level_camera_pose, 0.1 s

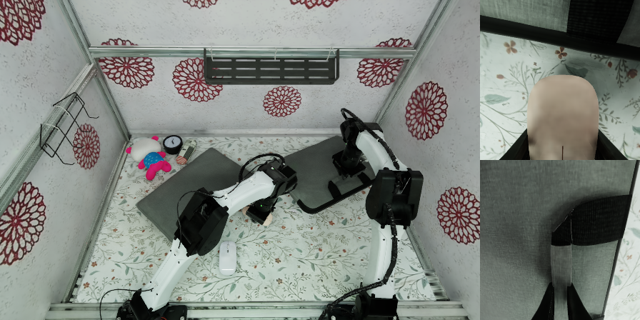R 396 779 574, 11 99 5, 45 0 -89, 13. L 69 825 436, -13 98 11, 52 -2 85, 56. Camera 873, 0 77 64, 100 0 0
R599695393511599505545500411013 L517706359487598511552498585056

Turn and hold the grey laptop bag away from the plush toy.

R595687386513599504520501402000 L520707348489599513562497579046
